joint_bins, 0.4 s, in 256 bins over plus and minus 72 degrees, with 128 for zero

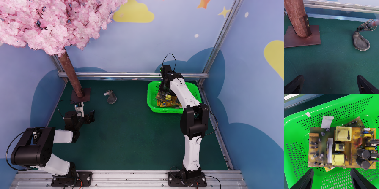R joints 13 117 112 -60 14 31, 486 -237 167, 43 -15 -89, -37 -93 -3, 65. L joints 2 90 21 43 5 -3, 380 306 73, 90 -5 -43, -1 -100 8, 92. Camera -125 -54 879, 63 -1 -77, 0 -100 1

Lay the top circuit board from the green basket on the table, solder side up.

128 130 131 126 129 128 178 128 128 128 128 128 128 255
